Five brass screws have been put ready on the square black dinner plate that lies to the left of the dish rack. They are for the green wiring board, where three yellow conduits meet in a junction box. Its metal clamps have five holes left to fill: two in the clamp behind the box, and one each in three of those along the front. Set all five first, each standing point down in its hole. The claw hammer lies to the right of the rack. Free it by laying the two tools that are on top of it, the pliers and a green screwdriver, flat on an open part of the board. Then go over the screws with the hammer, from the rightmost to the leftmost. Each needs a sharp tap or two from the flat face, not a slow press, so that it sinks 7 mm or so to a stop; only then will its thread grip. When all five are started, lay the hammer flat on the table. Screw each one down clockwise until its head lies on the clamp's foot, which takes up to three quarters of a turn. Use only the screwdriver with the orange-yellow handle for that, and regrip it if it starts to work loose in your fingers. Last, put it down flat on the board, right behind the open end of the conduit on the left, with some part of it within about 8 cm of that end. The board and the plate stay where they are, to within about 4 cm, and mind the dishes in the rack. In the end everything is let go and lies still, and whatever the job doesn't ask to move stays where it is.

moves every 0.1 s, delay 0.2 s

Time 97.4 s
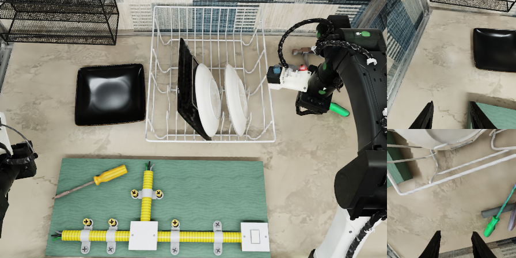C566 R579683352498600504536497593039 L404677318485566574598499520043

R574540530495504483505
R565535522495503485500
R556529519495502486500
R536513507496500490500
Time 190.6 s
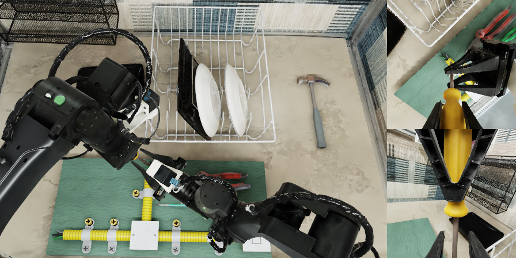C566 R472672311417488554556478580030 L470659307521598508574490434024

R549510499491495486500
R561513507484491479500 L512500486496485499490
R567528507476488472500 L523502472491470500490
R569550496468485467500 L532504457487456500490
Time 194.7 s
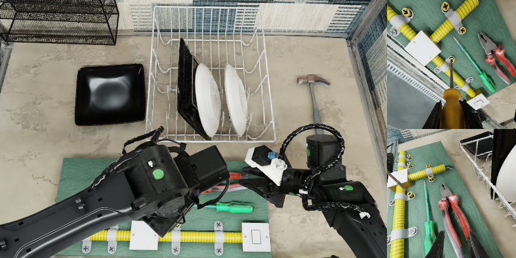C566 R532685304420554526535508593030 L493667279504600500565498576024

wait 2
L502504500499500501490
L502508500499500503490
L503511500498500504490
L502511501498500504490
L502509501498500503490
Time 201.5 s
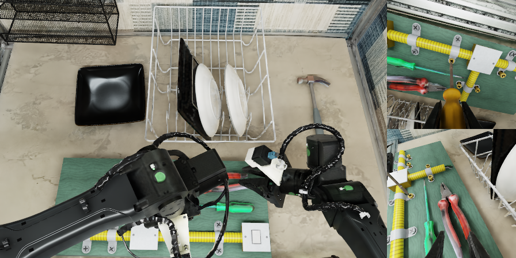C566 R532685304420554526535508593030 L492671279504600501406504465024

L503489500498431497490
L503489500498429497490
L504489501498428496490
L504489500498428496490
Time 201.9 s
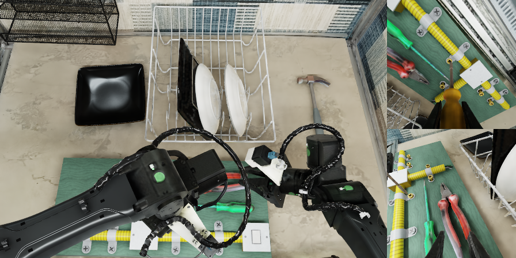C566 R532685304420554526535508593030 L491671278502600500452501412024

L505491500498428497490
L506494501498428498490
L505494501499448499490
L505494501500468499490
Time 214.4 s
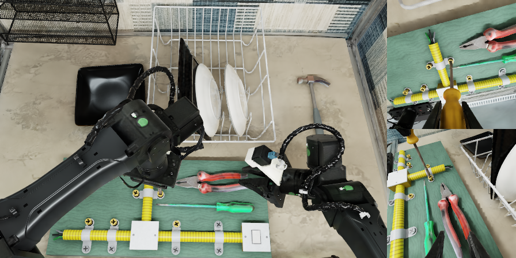C566 R532685304420554526535508593030 L483671297499600498597500477024

hold
hold
hold
L500503499500503500490
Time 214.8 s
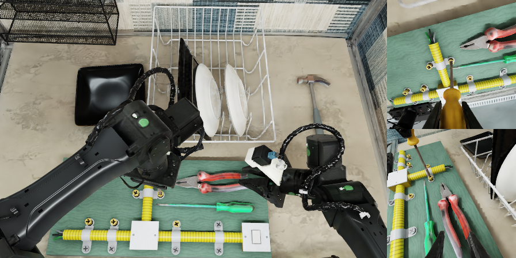C566 R532685304420554526535508593030 L483672296499600497597500477024

L500506499500506499490
L499505499501513499490
L499503500501520499490
L500503500500529500490
L500503500500537500490
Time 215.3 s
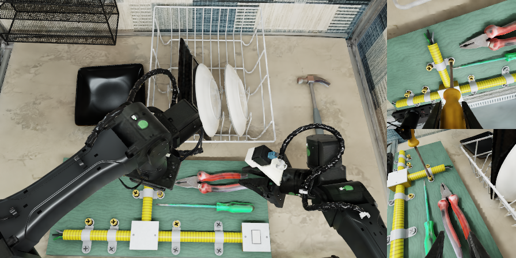C566 R532685304420554526535508593030 L483673296500600498595500468024

L500503500500550500490
L500504500500562500490
L500504500500570500490
L500505501500574500490
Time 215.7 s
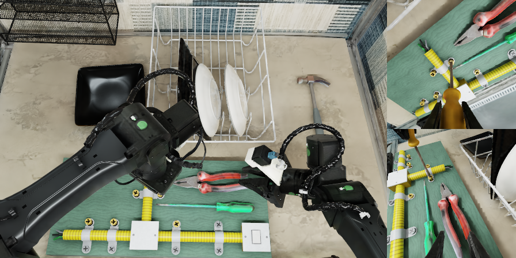C566 R532685304420554526535508593030 L482673296499600499574500432024

L500505501500576500490
L500505501500577499490
L500505501500577499490
L500505502500577500490
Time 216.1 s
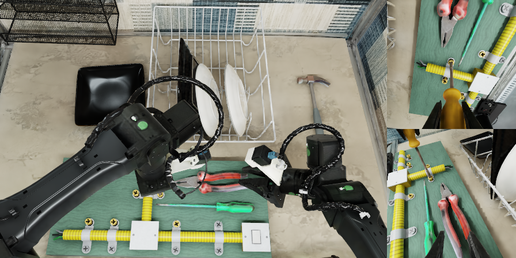C566 R532685304420554526535508593030 L482673297499600500512500401024

L500505502500578500490
L500505502500578500490
L501505502500578500490
L501505501500578500490
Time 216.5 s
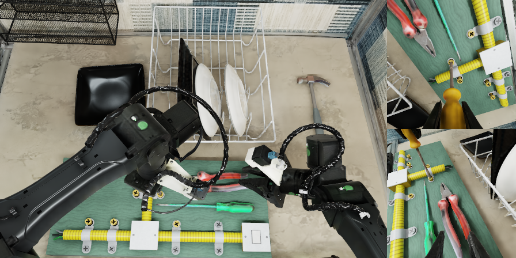C566 R532685304420554526535508593030 L482674298499600500434500425024

L500502501499543500490
L500500501499509500490
L498491499500494498490
L497483498502493496490
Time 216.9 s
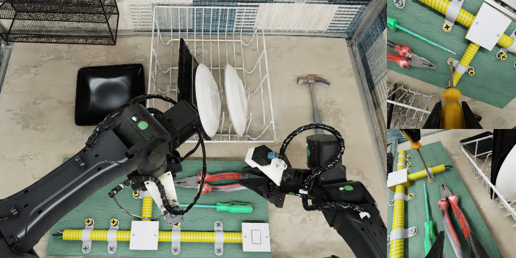C566 R532685304420554526535508593030 L483674298500600501409500458024

L496477497503495494490
L494471496505496492490
L495475496503477494490
L497483497500458495490
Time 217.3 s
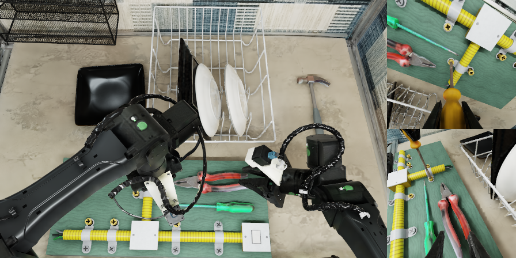C566 R532685304420554526535508593030 L482671297502600503412503453024

L499491497497442496490
L500493498496434496490
L501493498496430496490
L501493497496428495490
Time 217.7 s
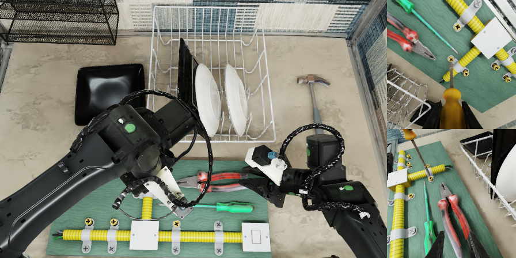C566 R532685304420554526535508593030 L481670297502600503444504417024

L502493498496427495490
L502493498497427495490
L503495498496426496490
L504498498496426497490
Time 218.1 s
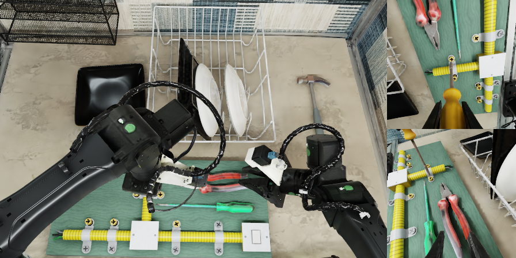C566 R532685304420554526535508593030 L481670296502600503500503400024

L503498498497446497490
L504498499498466498490
L503498500498482498490
L503497500499490498490
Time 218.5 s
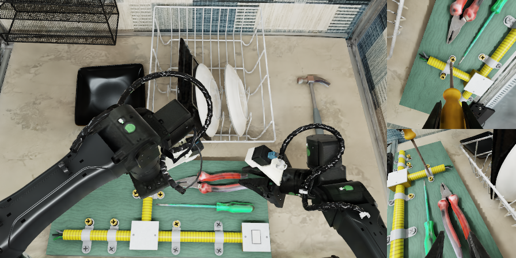C566 R532685304420554526535508593030 L480670296501600502554501416024

L503497500499494498490
L504497499499496498490
L503497499499497498490
L503497500
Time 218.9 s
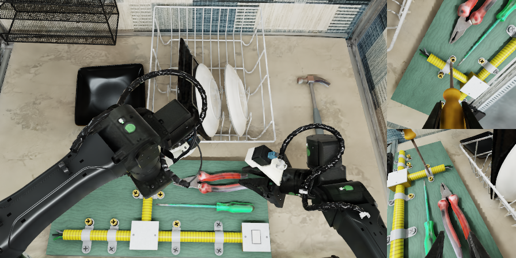C566 R532685304420554526535508593030 L481670296501600502560501420024

L502497500
L502498500
hold
hold
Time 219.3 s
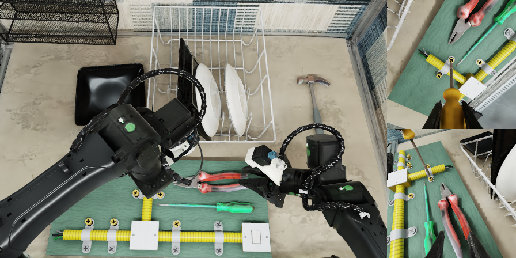C566 R532685304420554526535508593030 L481670296503600501561499421024

hold
L501503501500501501490
L501505501499501502490
L502508502498501503490
L501510502498501503490
L501509502498501503490
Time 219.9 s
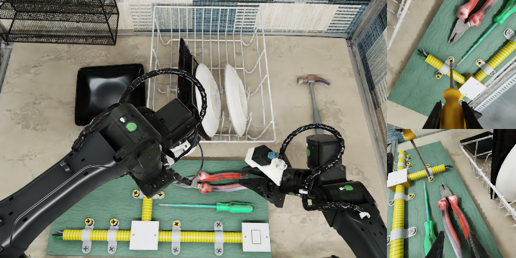C566 R532685304420554526535508593030 L482671296502600500561499421024

L500507501
L500505501
L500503500
L499502500
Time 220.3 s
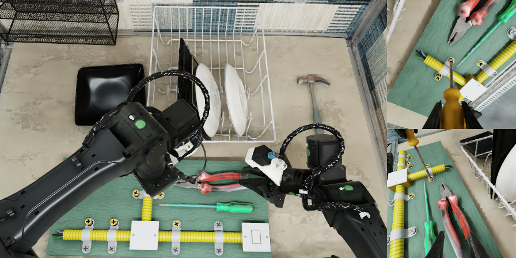C566 R532685304420554526535508593030 L482673297500600498561499421024

L499503500
L499503500
L499503500
L499503500
L499502500
L499502500
L499502500
L499502500
L499502499
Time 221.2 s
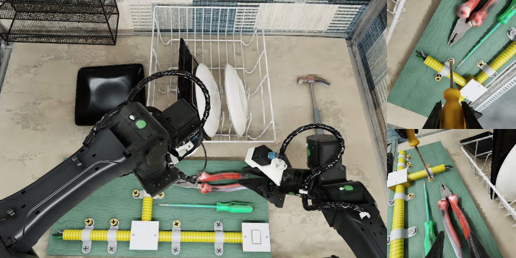C566 R532685304420554526535508593030 L482673297500600498560499420023

L499502500
hold
hold
hold
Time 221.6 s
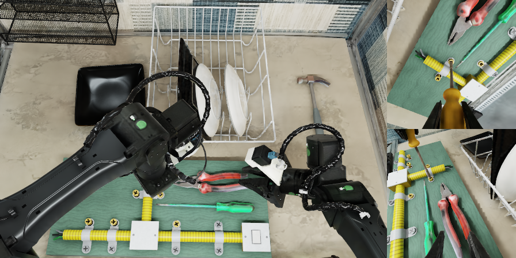C566 R532685304420554526535508593030 L482673296499600498560499420023

L500504499500503500490
L500507499500506500490
L500506499500513500490
L499503500500519500490
L499503500501529500490
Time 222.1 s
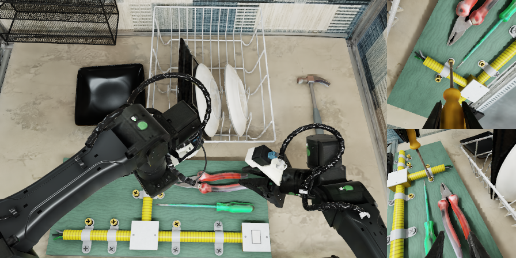C566 R532685304420554526535508593030 L482674297499600498556499417023

L499504500501537500490
L499504501501553500490
L499505501501567500490
L500505502501578500490
